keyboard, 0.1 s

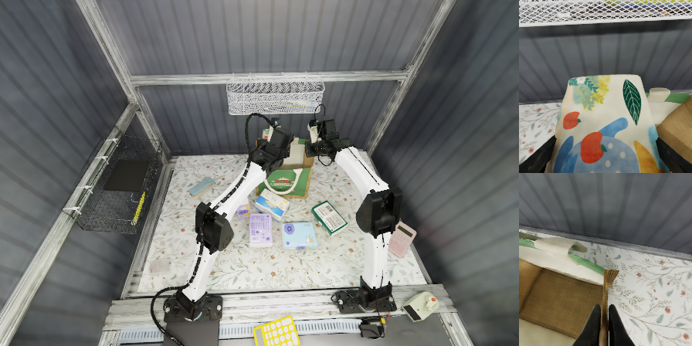R 219 678 683, -16 70 69, 98 1 22, 6. L 48 602 638, 1 44 90, 100 3 -3, 79. Camera 903, -1 78 62, 100 1 0

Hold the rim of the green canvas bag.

R> x5 L> d1 f1 w3 x41
